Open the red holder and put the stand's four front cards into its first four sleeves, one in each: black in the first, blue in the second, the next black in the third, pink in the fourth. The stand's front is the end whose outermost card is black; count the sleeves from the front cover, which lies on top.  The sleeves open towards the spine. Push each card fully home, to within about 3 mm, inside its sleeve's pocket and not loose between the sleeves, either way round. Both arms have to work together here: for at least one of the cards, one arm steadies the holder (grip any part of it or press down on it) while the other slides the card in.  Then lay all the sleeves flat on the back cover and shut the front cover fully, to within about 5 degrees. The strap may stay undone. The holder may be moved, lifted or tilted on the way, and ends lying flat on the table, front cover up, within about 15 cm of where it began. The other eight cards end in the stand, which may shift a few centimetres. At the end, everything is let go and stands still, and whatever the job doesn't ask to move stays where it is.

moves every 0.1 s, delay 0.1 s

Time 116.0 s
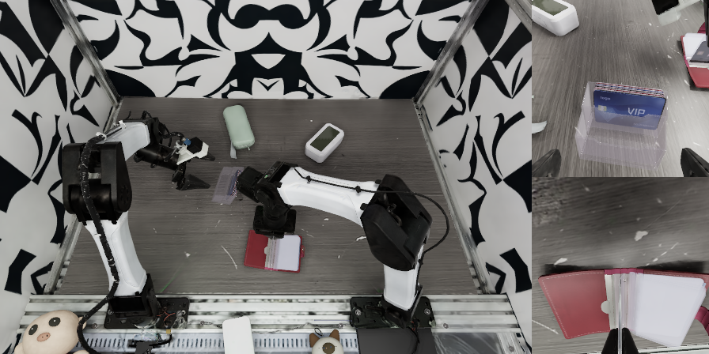C559 R508696320499599486599499486002 L462685366586551496496499400090

R512510499499500493500
R512510499499500493500
R512510498499500493500
R509505499499501491514
R506499500499502489508
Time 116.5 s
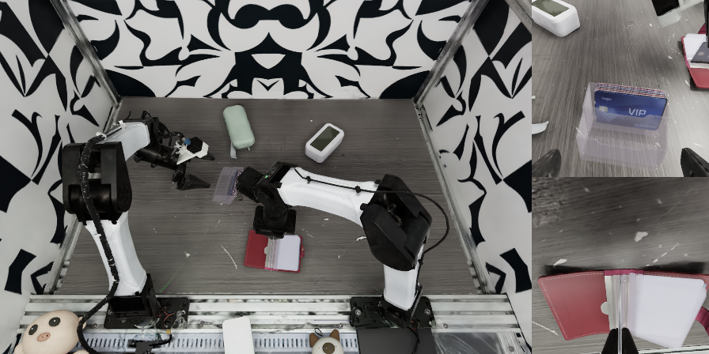C559 R508697320500599486599498486005 L462685366586551496496500400090

R501493497503502493500
R493483494509501499500
R495481490510501501500
R497481491509501503500
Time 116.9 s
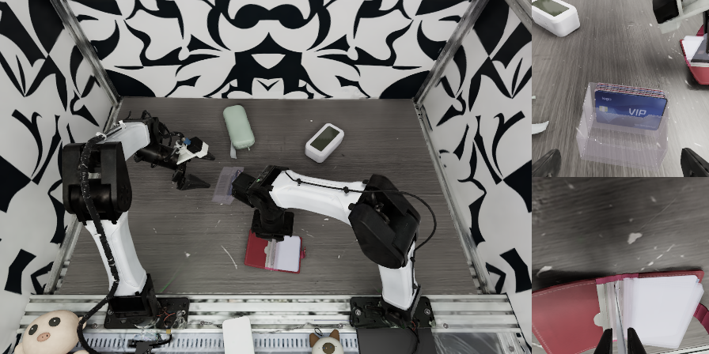C559 R508699317508599488599491487011 L462685366586551496496500400090

R498480495508502504500
R498482497508502505500
R498484497507501504500
R498484496506501504500
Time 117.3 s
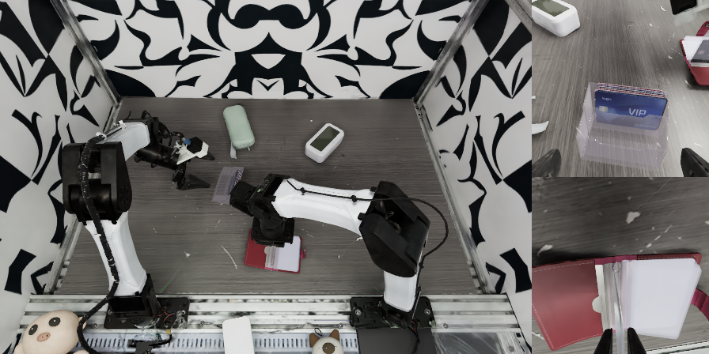C559 R508697315506600493599493487011 L462685366586551496496500400090

R497484497506501503500
R498485499505501503500
R498486501504501503500
R498487502504501503500
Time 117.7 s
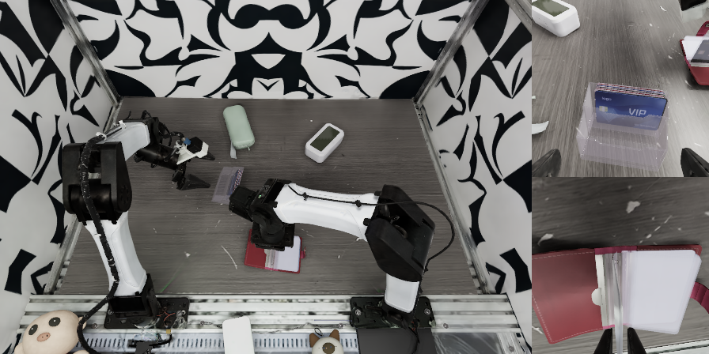C559 R508697313506600494599494488011 L462685366586551496496500400090

R498487503504501502500
R499487503504501502500
R499488502503501502500
R499491501
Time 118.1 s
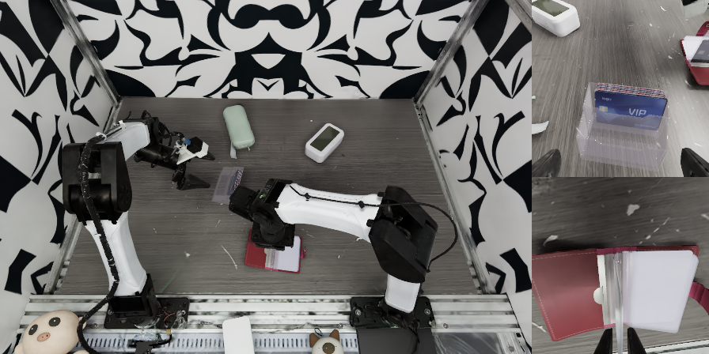C559 R508694314504600497599496487011 L462685366586551496496500400090

R499495500
hold
hold
hold
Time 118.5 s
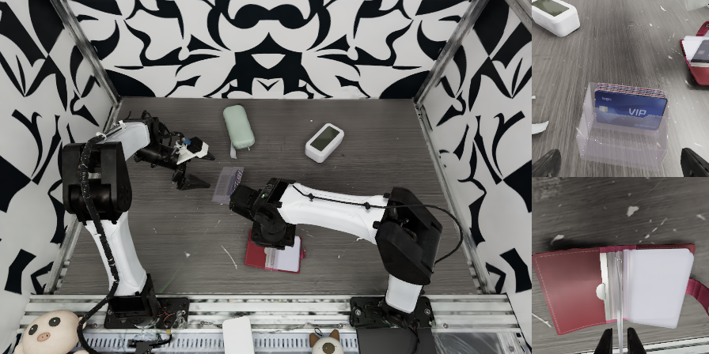C559 R508693314504600498599496486011 L462685366586551496496500400090

hold
hold
hold
hold
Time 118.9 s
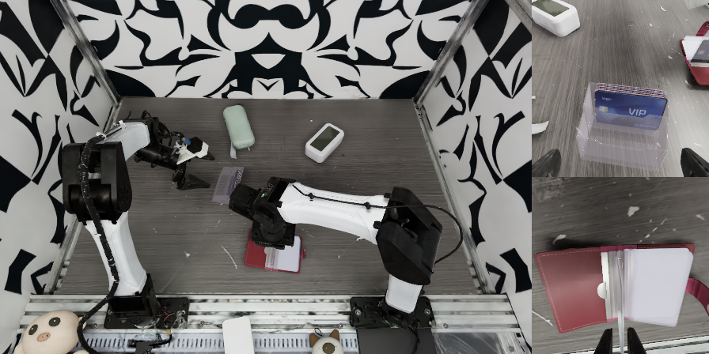C559 R507693314503600498599496486011 L462685366586551496496500400090

R501500500
R501498500
R501498500
hold
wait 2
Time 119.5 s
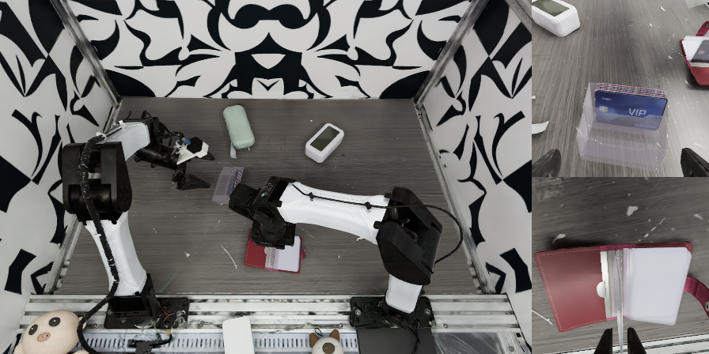C559 R508692314504600498599496486011 L462685366586551496496500400090

R500499500500500500495
R500500500500500501495
R500499500500500501495
hold
hold
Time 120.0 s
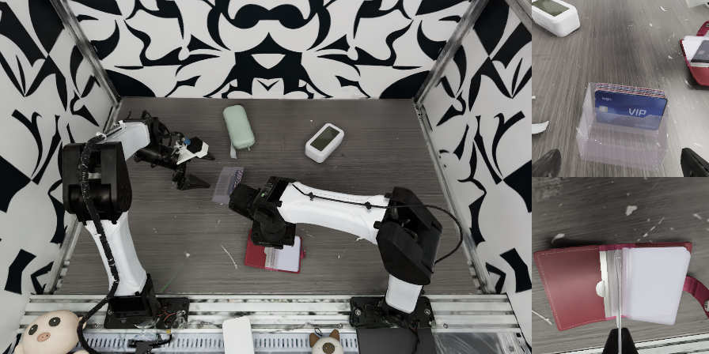C559 R508692314504600498599496486001 L462685366586551496496500400090

hold
R500500500500500501505
hold
hold
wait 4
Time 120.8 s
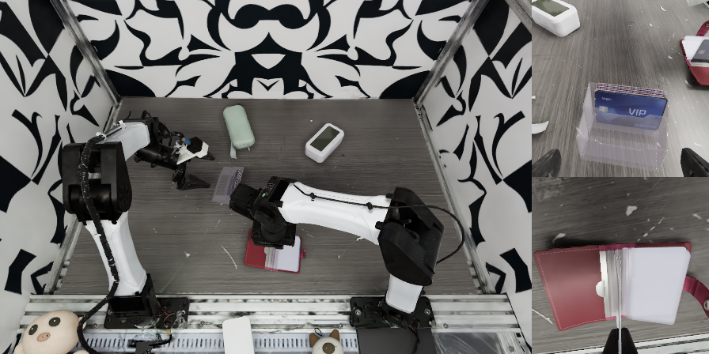C559 R508692314503600498599496486001 L462685366586551496496500400090

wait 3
R500502499
R501505499499500499500
R502507499
R503510498499500498500
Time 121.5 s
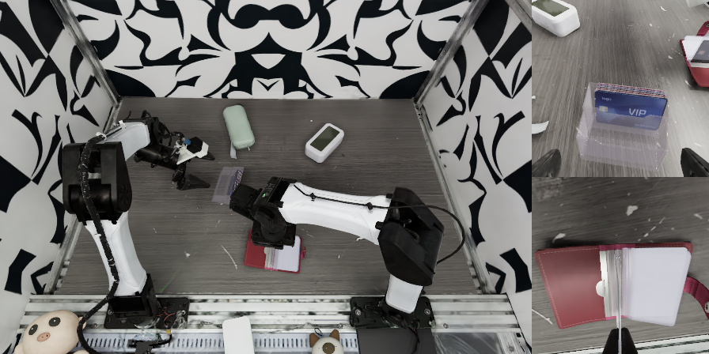C559 R508692314503600498599497486001 L462685366586551496496500400090

R503511498498500497500
R503513498498500497500
R503515498498500497500
R503517497498500496500
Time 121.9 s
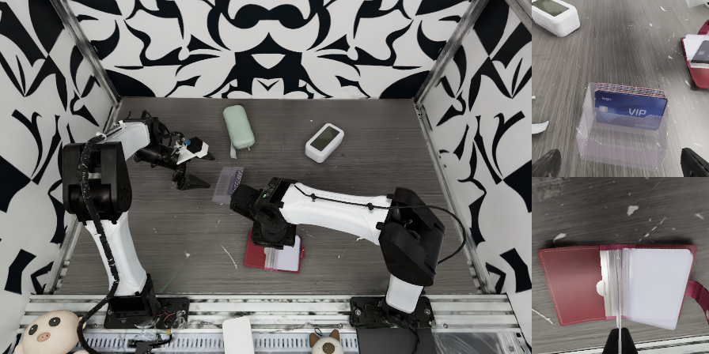C559 R508693314503600498599497486001 L462685366586551496496500400090

R504518497498500496500
R505520497497500495500
R506520497497500495500
R506520497497500495500
R505520497497500495500
R505520497497500495500
R505520497497500495500
R505520497497500495500
R505520496497500495500
R505519496497500495500
R502510498498500496500
R500500500499500498500
R498500500
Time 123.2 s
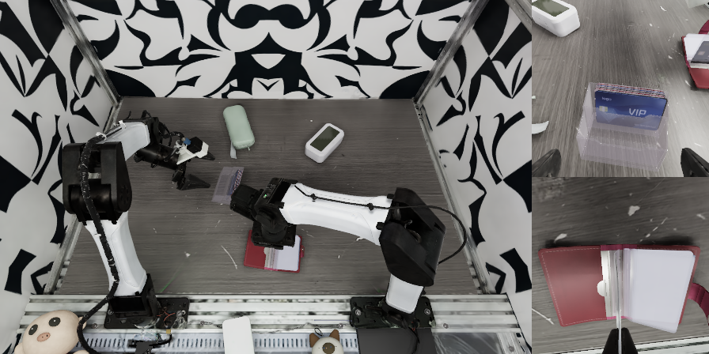C559 R508693314502600499599498486001 L462685366586551496496500400090

R496501501
R495504501
R494507501
R496512499498500497500
